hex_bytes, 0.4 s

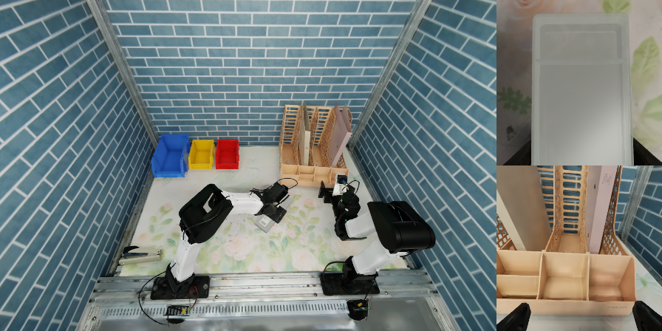R 387 728 545, 12 14 98, 99 -10 -11, 88. L 127 830 466, 32 87 38, 76 0 -65, 69. Camera 848, 1 75 67, 100 -1 0

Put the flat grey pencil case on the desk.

8008008008008008000008E680F6F97F887A7F9499
